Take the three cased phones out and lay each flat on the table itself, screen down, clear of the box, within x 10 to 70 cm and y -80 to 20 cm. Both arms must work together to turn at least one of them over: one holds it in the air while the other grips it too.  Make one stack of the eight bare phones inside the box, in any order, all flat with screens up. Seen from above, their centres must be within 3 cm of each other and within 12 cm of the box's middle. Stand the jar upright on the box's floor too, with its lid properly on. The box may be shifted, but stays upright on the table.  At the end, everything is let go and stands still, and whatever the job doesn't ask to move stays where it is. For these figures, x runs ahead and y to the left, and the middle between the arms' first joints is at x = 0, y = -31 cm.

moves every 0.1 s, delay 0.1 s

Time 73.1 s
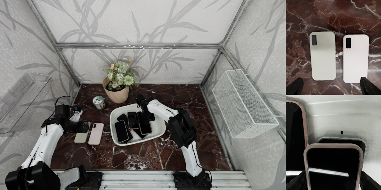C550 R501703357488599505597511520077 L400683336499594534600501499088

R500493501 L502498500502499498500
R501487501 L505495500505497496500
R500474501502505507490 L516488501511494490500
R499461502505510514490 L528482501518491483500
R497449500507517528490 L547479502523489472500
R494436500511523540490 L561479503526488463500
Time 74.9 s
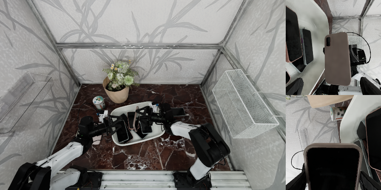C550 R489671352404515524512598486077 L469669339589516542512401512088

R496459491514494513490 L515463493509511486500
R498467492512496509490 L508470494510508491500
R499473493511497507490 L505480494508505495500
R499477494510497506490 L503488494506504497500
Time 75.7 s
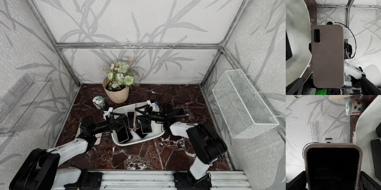C550 R488663351402503520502600495077 L473660338594501535500400504088

R500491499504500501490
R500495500
hold
R500502501 L500503500
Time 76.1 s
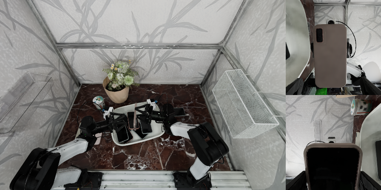C550 R488660350402501520501600498077 L473659337594500534499400502088

R500502501 L500503500
R500502501 L500503500
R500502501 L500502499
R500502501 L500502500
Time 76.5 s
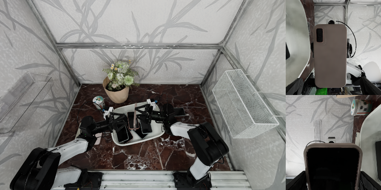C550 R488660350402501520501600499077 L473659337594500534499400502088

R500502501 L499502500
R500502501 L499502500
L499502500
L499502500
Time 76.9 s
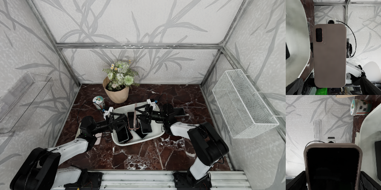C550 R488661350402502520501600499077 L473660337594500534499400502088

hold
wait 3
L504501501
L509502502
L520503504500500498500
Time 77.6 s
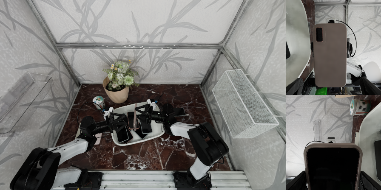C550 R488661350402502520502600498077 L474660337594500533499400503088

L528503507500500497500
L526498509502499496500
L520489511505498495500
L510481512508497495500
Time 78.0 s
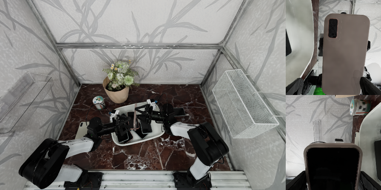C550 R488661350402502520502600498077 L482666336595503530500400509088

L505482511507497496500
L502484508506498497500
L502486507505498498500
L502487506505499498500
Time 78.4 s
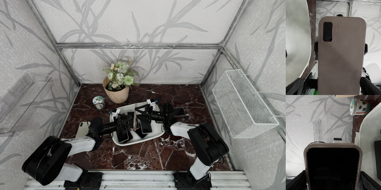C550 R488661350402502520502600498077 L483665337595501532498400507088

L502487505505499498500
L502489504505499498500
L501494502503500499500
L501497501
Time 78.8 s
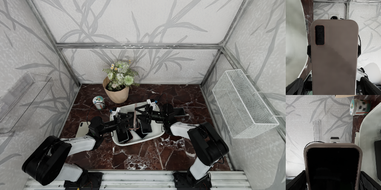C550 R488661350402502520502600498077 L483662339595498533497400504088

hold
hold
hold
hold
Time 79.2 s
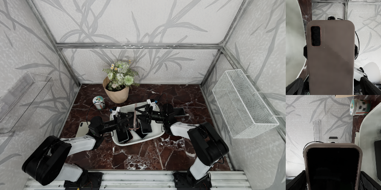C550 R488661350402502520502600498077 L483661339595497533496400503088

hold
L502500500
L503499500
L505499500
L507500501
L508501502
L509502503
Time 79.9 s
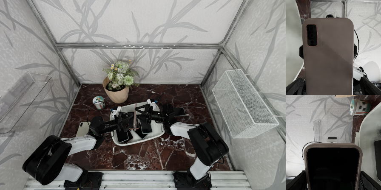C550 R488661350402502520502600498077 L486660339595496531496400502088

L508503503
L509504503
L505504503
L503503503
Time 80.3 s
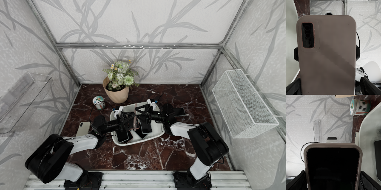C550 R488661350402502520502600498077 L488660339595496531495400502088

L500503502
L500503502
L500504501499499501469
L500504501499499501469
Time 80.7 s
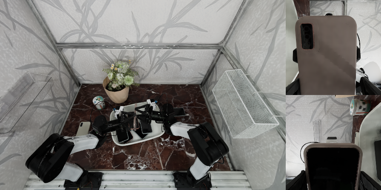C550 R488661350402502520501600498077 L488660339595497532496400502082

L500501500500499500480
L500501500500499500480
L500501500500499500480
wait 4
R499501500499500500514
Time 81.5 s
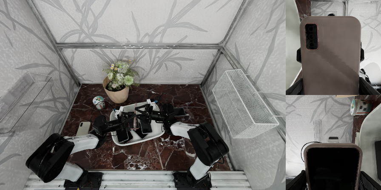C550 R488661350402502519501600499077 L489661339595497532496400503078

R499501500499500500512
R499501499499500500510
L499498499
R500502500 L499498499
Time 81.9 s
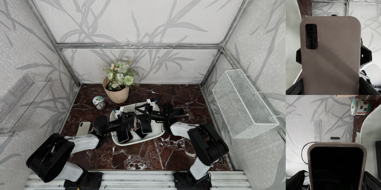C550 R488660350402501519501600499087 L489661340594498533497400503078

R500502500 L499498499
R505502499 L499498499
R511502499 L500498498
R525503497499501498500 L500498498
R538504495498502496500 L500498499
R540515495495507483500 L495498498
R533527495492511470500 L490498498
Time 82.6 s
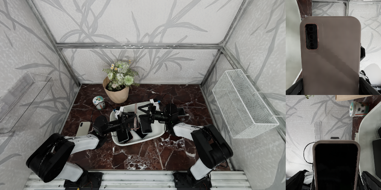C550 R497659351403504524504600499088 L489662339594498533497400503078

R522545493489509457500 L477498497502497504490
R517559496486506448500 L467494497505493509490
R516571495484500441500 L456492496509485520490
R518577489483495437500 L451496498511479529490
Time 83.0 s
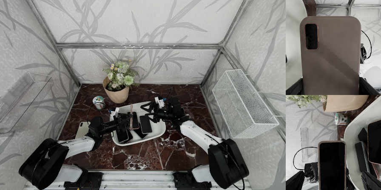C550 R500660352413536532537593495088 L479660339592503540503400500078

R521579484482488435500 L443510501508476541490
R525578478482482435500 L436527506502473549490
R530572475481477439500 L428538511496475556490
R532564473481474442500 L422540508493479560490
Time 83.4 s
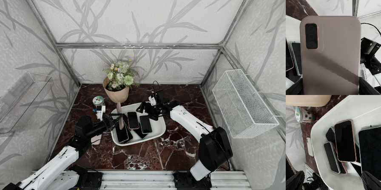C550 R498675354442580518581559496088 L462658340573526563540409492078

R532553473481474450500 L416545505488487561490
R532544472481475457500 L413547501484493560490
R532533472483480467500 L414551499480500555490
R529525475485485474500 L417551497477506550490
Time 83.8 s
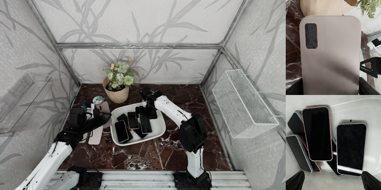C550 R500685353472596501595528510088 L439667345541561568579439507078

R526517477487490482500 L421548497477511542490
R520513481489494487500 L424543500478515536490
R517512483491496490500 L425537505481516528490
R514512485491498492500 L426534510483516523490
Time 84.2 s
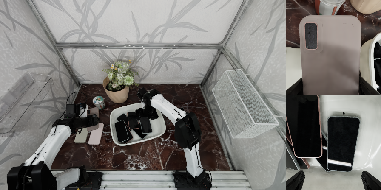C550 R503687351484599495597516518088 L411686348512588545597481512078

R512512486492498493500 L429527518488514516490
R512512487492499493500 L433523523491512511490
R511510488492499494500 L446515535495510507490
R508507490494499496500 L457509546498508505490
